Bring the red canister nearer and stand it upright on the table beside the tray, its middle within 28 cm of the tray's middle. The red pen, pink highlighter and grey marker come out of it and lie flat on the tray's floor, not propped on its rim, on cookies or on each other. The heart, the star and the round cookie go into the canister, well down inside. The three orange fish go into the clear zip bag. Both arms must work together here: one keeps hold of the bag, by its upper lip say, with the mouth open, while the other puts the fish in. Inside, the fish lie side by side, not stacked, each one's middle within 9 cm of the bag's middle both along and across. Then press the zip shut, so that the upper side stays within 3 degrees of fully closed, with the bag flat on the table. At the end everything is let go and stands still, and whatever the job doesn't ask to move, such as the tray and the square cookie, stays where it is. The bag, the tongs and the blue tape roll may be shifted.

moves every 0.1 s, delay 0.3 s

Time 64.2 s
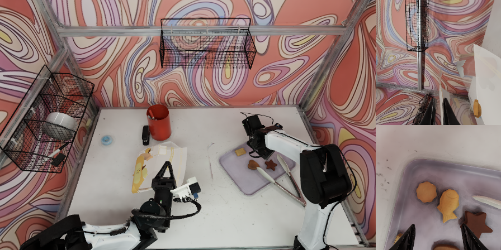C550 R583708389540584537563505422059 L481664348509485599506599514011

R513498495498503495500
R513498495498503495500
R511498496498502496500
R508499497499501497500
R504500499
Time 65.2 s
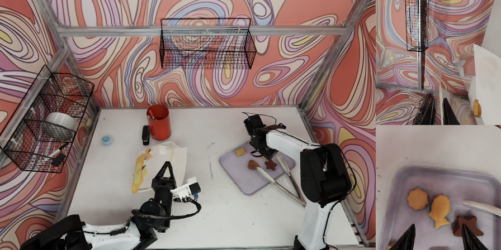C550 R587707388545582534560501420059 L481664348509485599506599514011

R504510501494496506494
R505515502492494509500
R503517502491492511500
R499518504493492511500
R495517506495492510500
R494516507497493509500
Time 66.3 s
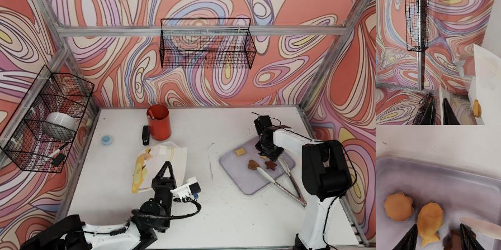C550 R592716387534590525565496424054 L481664348509485599506599514011

R496511506501498503500
R496511504501498503500
R496509502500498503500
R496506501501499503500
R496505500500499503500
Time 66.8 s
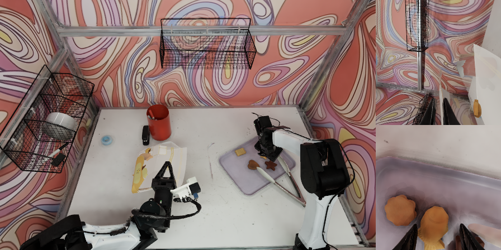C550 R592719389534590526566498425054 L481664348509485599506599514011

R496505499500499503500
R496505499500499503500
R496505499499499503500
R497503500
R498501500
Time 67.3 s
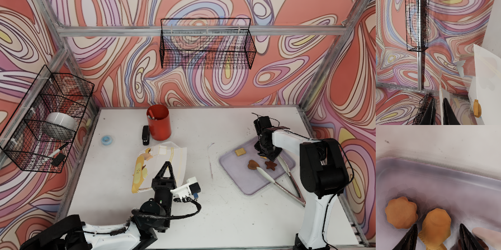C550 R592719389533591527566499425054 L481664348509485599506599514011

hold
hold
hold
hold
R500499501501500500460
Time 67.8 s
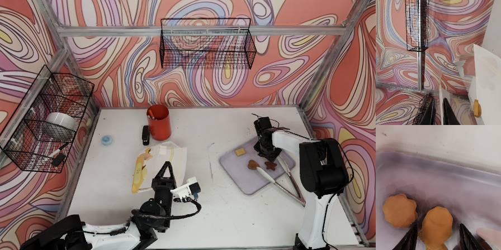C550 R591720389530592526566499425054 L481664348509485598506599514011

R500499501501500500460
R500499500501500500460
R500499500500500500460
R500499499500500500460
R500499500
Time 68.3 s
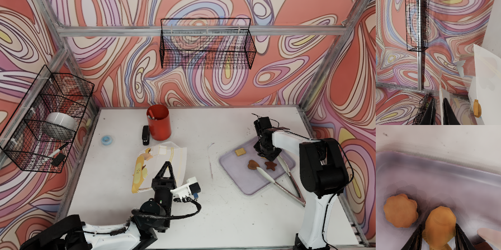C550 R591720389530591527567500425041 L481664348509485598506599514011

hold
R500484500 L500499501499499501490
R500469500 L501499502499498501490
R500461501 L502498502499497501490
R496449501503496500490 L502500503498496501490
R492444498503492501490 L501502503497496503490
R491452496502492501490 L500504503497496503490
R484460493503486501490 L499505503497497503490
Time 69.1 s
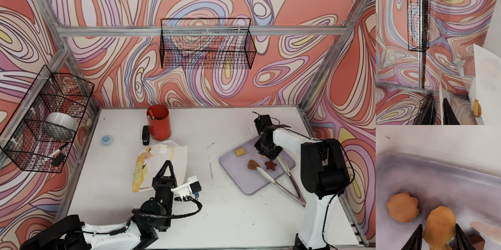C550 R591714389530592526567499426041 L482662348508485598507599515011

R478469489503480502490 L499505502498497503490
R472474485503475502490 L499505502498498503490
R468477485503473502490 L499505501498498502490
R468479489504472503490 L500504501498498502490
R468480491505472503490 L500504501
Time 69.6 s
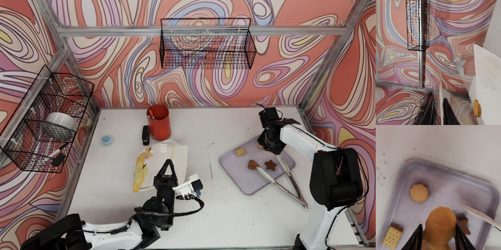C550 R588701385524591532578501438041 L482662348506486599506599514011

R468480490506471504490 L500503501
R466478490506471504490 L500503500
R465477491507471504490
R465477491507471504490
R466479490506471504490
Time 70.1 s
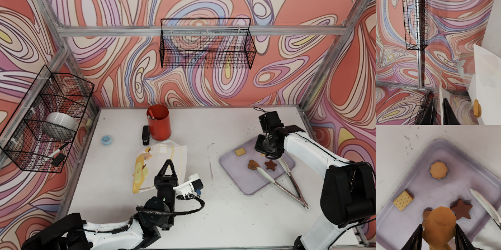C550 R578696379509591539594505466041 L481663349505488599504599512011

R466479489506470504490
R465479488506470504490
R465479486506470504490
R465479486506470505490
R465479485506470505490
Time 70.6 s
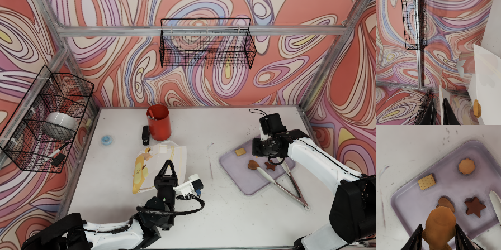C550 R569690374492590544600509499041 L482663349505488599504599512011

R466480483505470505490
R465480481505470504490
R465480480504470504490
R465478480504470505490
R466476481505470505490
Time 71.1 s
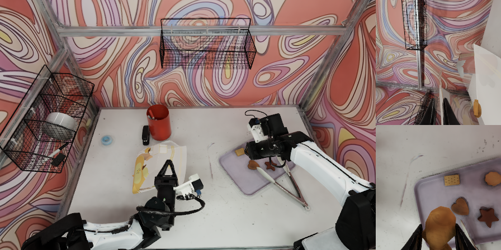C550 R559685370474587542594512532041 L482663349505488599504599512011

R465472482506470506490
R464470482507470506490
R464469482506470507490
R465471481506470507490
R466473480505470506490
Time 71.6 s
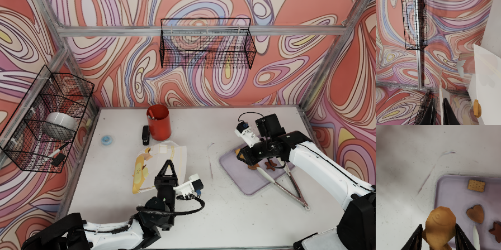C550 R549682364460586532578513562041 L482663349505488599504599512011

R466477479504469506490
R466479478503469505490
R466480478502469505490
R466481477502470505490
R464482475502470506490
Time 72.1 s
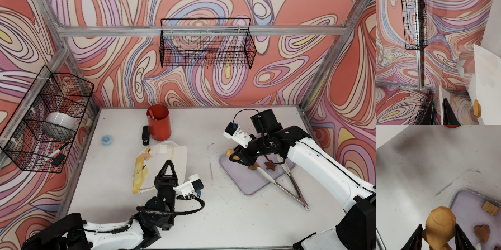C550 R539674359447582522552511585041 L482663349505488599504599512011

R464484475502472505490
R470487479501478505490
R473491483500484504490
R476494487499490504490
R476495489499492504490
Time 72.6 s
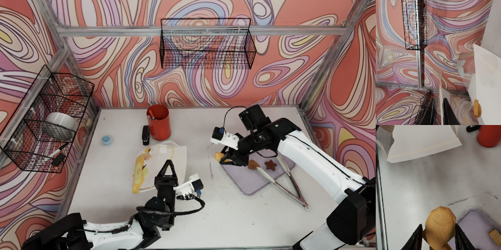C550 R528670353441580506521508597041 L482663349505488599504599512011

R478495491499494504490
R480493494500495504490
R480492495500496505490
R480492496500497505490
R481492497500497505490
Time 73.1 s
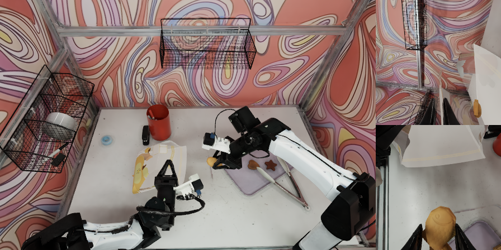C550 R522672350441581500513509599041 L482663349505488599504599512011

R481492497500497505490
R484492498500498504490
R486491498500498504490
R488490499500499504490
R490491499500499504490
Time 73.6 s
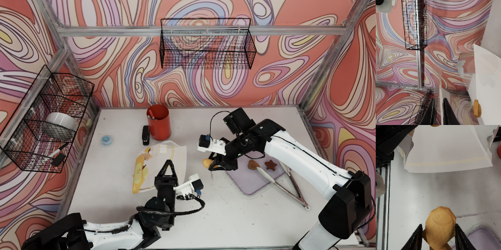C550 R519672349440580499510509599041 L482663349505488599504599512011

R490491499500499504490
R490492499500499504490
R491492498500499504490
R494495498499499503490
R497497499
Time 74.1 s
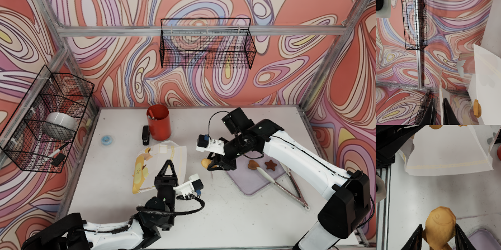C550 R518671349439580499510508599041 L482663349505488599504599512011

R498498500
R500500499
hold
hold
hold
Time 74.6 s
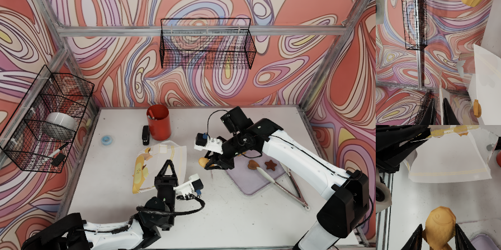C550 R516670349437578498509509599041 L482663349505488599504599512011

hold
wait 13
R488497501500498500490 L500500500501500500490
R476495503500497499490 L500500499502500500490
R464494504501496499490 L500500499503499500490
R460496505501496499490 L500499498503499500490
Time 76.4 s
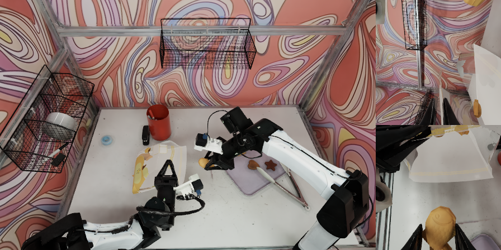C550 R516670349437578498509510599041 L482663349505488599504599512011

R464503504 L500497498504499499490
R469507505 L498496497504498499490
R479507505 L497496498503498499490
R480505507 L496496499502498499490
R479503509503502501490 L496496500
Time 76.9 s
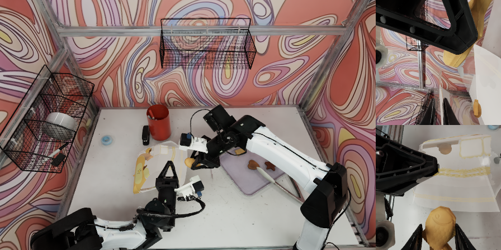C550 R502670348438578493502511599041 L483664348505485599503599515011

R477502510503502501490 L496499500
R482502509503502501490 L497500500
R484502509503502501490 L498501500
R486501509504502501490
R484501509504502501490
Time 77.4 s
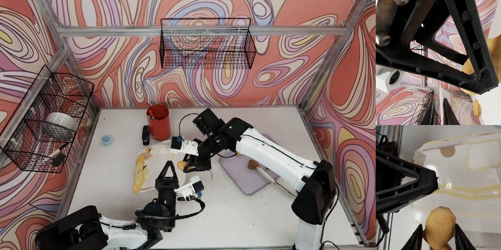C550 R496672347439579491502512599041 L482663348504483598504598517011

R483502508503501501490
R483501509503501501490
R484501509503501501490
R487500508503502501490
R490499508503502501490
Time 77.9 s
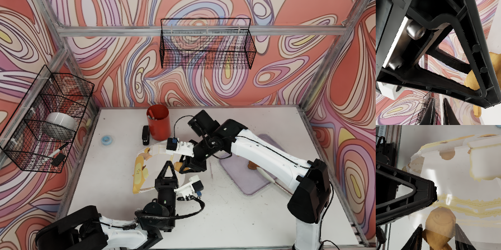C550 R493674347440579492502512599041 L481663348503483598504598517011

R492499508504502502490
R492499508504501502490
R493499508504501501490
R494500507503501501490
R495500506
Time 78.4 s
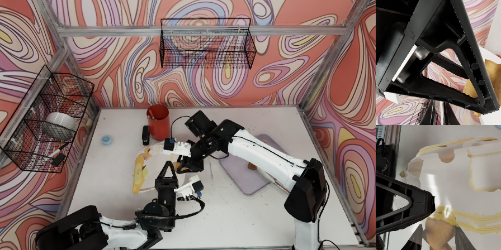C550 R491674348439579493503512599041 L482663348503483598504598517011

R495499505
R496499503
R498498502
hold
hold
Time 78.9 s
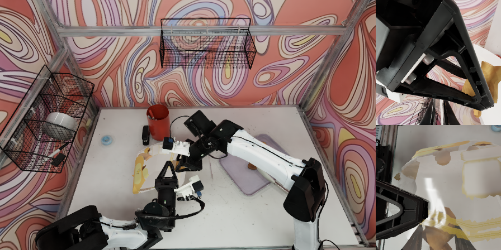C550 R490674350439579495504509599041 L482663348503483598504598517011

hold
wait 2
R500501500500500500514
R500501500500500500510
R500501499499500500509
R501500499
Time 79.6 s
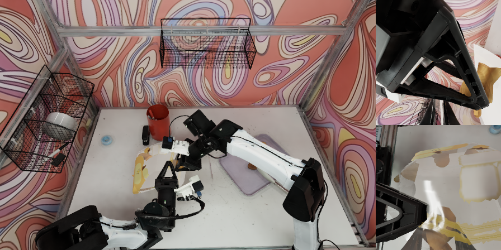C550 R490674350438578495504509600041 L482663348503483598504598517011

R501501499
R501501499
hold
hold
hold
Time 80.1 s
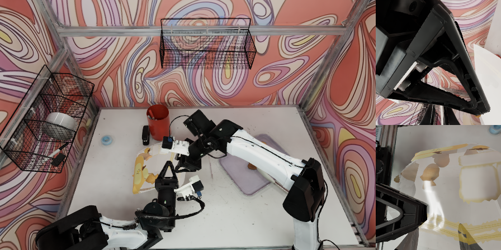C550 R490674350438578495504509600050 L482663348503483598503599517011

hold
R514495501
R528490503
R528490501
R538484501
